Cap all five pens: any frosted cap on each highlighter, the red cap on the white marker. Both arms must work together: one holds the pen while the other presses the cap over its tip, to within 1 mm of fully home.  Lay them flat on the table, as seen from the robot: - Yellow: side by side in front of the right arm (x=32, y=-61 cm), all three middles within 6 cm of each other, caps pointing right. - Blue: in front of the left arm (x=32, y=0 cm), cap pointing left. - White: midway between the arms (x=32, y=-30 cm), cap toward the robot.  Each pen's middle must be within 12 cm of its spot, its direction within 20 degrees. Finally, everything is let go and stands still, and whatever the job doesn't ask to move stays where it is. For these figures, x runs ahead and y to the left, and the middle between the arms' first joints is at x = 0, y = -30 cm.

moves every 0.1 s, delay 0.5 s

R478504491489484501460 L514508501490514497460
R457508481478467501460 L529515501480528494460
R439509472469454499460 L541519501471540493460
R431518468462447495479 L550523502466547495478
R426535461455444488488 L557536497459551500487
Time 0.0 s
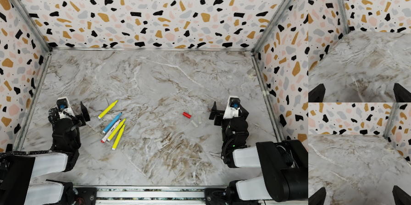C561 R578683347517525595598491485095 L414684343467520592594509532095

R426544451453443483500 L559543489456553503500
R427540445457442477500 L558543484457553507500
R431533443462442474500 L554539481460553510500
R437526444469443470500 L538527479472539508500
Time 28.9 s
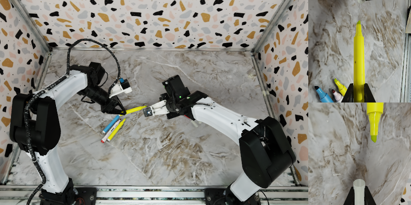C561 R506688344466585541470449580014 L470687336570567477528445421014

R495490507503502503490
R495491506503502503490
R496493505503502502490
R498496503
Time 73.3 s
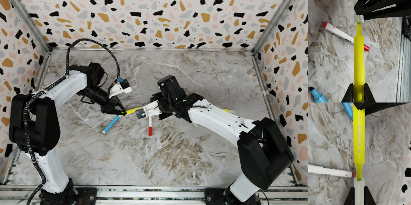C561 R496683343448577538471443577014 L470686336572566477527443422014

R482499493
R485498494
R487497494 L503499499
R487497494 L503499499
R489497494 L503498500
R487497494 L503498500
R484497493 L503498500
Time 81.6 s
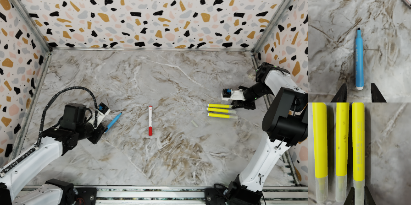C561 R592704355468595501506501600014 L448698325535581548580501440033

hold
hold
hold
hold
hold
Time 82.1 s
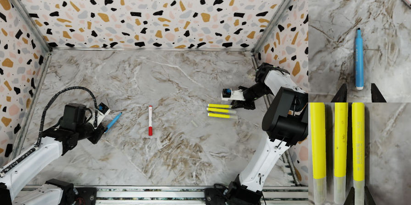C561 R592704355468595501506501600014 L448698325535581548580501440033

R500499500500500500516
R500499500500500500516
R500495500500500500513
R500490500
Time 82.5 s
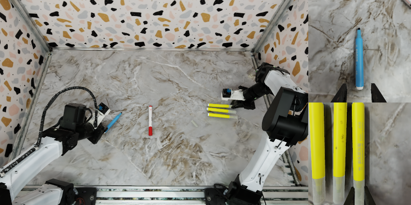C561 R592704356468595501506501600014 L448698325535581548580501440033

R494481497500503499500
R488471494500506498500
R471470483499517494500
R455470473498526490500
R442475468497534487500
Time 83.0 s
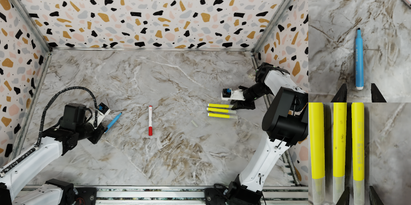C561 R592704356468595501506501600028 L448698325535581548580501440033

R441482473498540484500
R444489475497546484500
R446493474496550484500
R446492473495552484500
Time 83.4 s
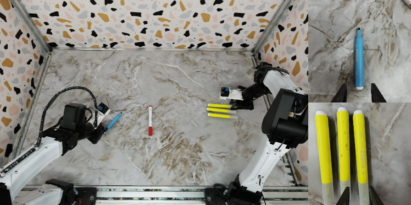C561 R586701352470595501515504599028 L448698325535581548580501440033

R446492472495553485500
R468491481497541489500
R490491491500529493500
R507491501502519496500
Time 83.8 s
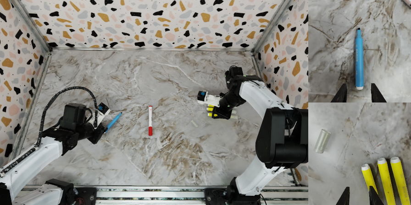C561 R560697340486599500548507587028 L448698325535581548580501440033

R508491505504511497500
R506491505504506498500
R505491505504503499500
R503491504504502499500
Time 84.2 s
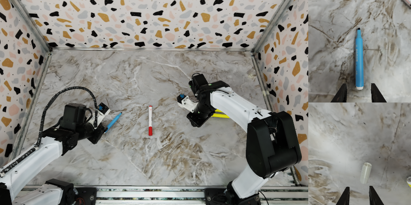C561 R544698332497600495576505565028 L448698325535581548580501440033

R502492504503500500500
R500495503
R500498502
hold
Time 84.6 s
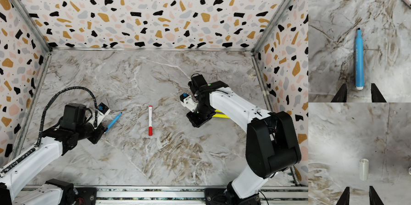C561 R546697332500600496582503557028 L448698325535581548580501440033

hold
hold
hold
R497508504500498500506 L502507503
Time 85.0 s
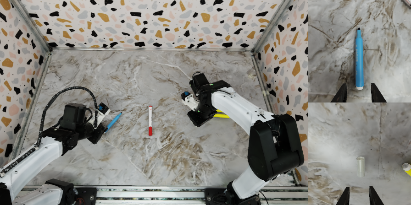C561 R546695333500600498583501556028 L448698325535581548580501440033

R496515506500496500506 L504514506
R496519507500496500500 L505518508
R496523506499496500500 L505517507
R497524504499497499500 L504512507
R498523501498498499500 L503509507
R499521499 L502508506
R499522496497498499500 L502508504
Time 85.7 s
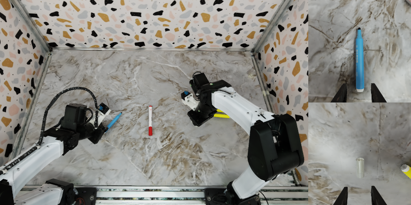C561 R546696334499600499581501558034 L448701326535581547580500440033

R500523494497498499500 L501509503
R501524493497499499500 L501510502
R501523494497499499500 L501510502
R500520495497499498500 L501507502
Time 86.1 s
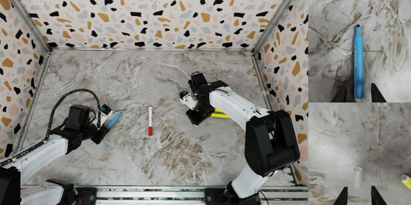C561 R545699337499600501580501559034 L449705327535581547580500439033

R500517495497499498500 L501504502
R500515494497499498500 L500502502
R500514493496499499500 L500503501
R500514493496499499500 L500503500
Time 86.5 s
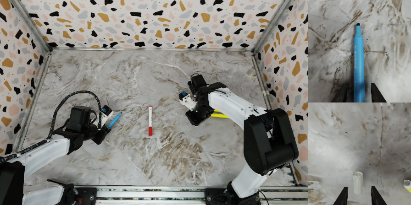C561 R545702336499600501580500560034 L449707327536581547580500440033

R500514493496499499500 L500503500
R501512493497499499500 L499502500
R501508495
R500503499
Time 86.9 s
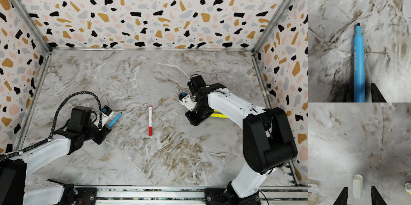C561 R545702337499600501580500560034 L449707327536580548580501439033

hold
hold
hold
hold
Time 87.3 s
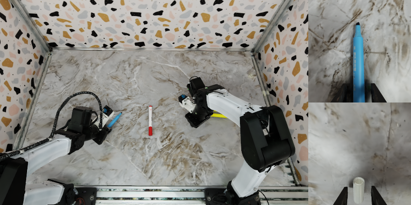C561 R546706335500600498580501560034 L449708327535580548580501440033

hold
R500500500500500500466 L500500500500500500466
R500500500500500500466 L500500500500500500466
R500500500500500500486 L500500500500500500485
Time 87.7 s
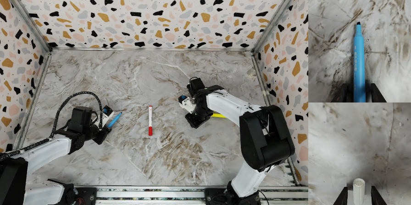C561 R545706335500600498580501560034 L449708327535580548580501440033

R500500500500500500486 L500500500500500500487
R500500500500500500486 L500500500500500500487
L500500500500500500487
R500498500 L500498500
R500496500 L500496500
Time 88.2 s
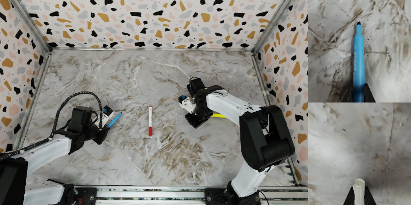C561 R545706335500600498580501560014 L449708327535580548580501440014

R499487500499502500490 L503485500498502498490
R498478501499503501490 L505474500497503497490
R488470507497514504490 L521461499490509488490
R480466510496524508490 L537452499485515479490
R468469513493538513490 L552452496475521471490
R460476511489548518490 L560459488466526467490
R454481510489555522490 L557470483466525471490
R450481511490558524490 L551473481470521475490
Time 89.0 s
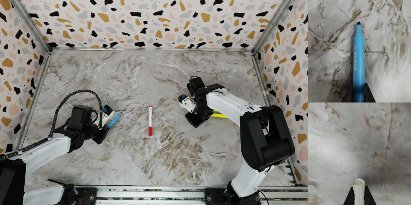C561 R545703336500600497581502559014 L451704328537581545579498438014

R446478515495560526490 L533478479480514483490
R444474524500561528490 L521482481487509488490
R443471528506561528490 L510486483492505492490
R445465530511562528490 L506488489495504494490
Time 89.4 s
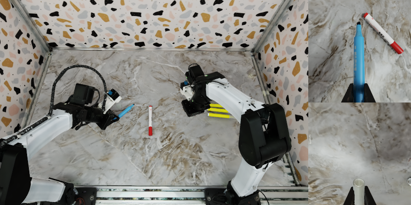C561 R538695343488599497595512530014 L464692333561576522564469430014

R446462529515556525490 L506489492497503495490
R448461529517551522490 L505489494498503495490
R457466522515539518490 L504491496499503496490
R465470514512528514490 L503493497499502497490
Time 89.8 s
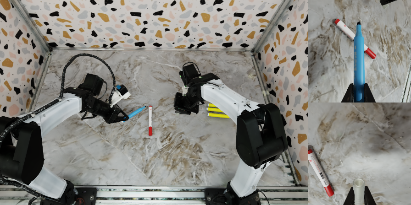C561 R527694345470595504592530475014 L473689331572570501551448431014

R480473512509519510490 L502496499
R490475513508512508490
R496476513508508507490
R496477512508505506490
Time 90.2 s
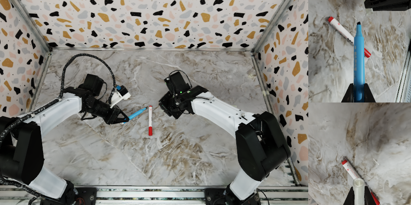C561 R510691347463588531562548438015 L474687329574567497548444432014

R496478511507504506490
R496478509507503505490
R496480508506502505490
R497484506505501503490
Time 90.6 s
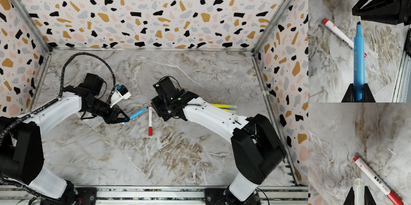C561 R506690347464586537552551432015 L474686328575566496546443432014

R498492504503501502490
R499498501
hold
hold
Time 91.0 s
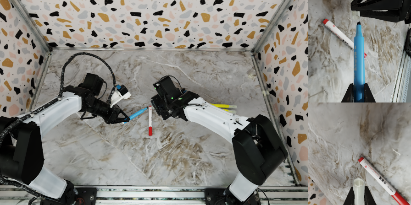C561 R505686348463583542549556433015 L474686328575565496546443432014

hold
R499501498
R497500496
R494500494
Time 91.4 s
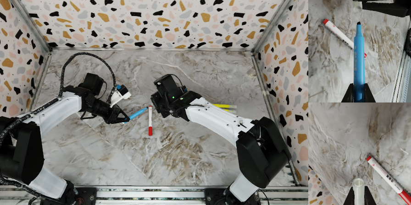C561 R505684349462581545547559434015 L474686329575565496546443432014

R492500492
R491500491
R491500492
R494500494
R494500495
R493500495
R493500495
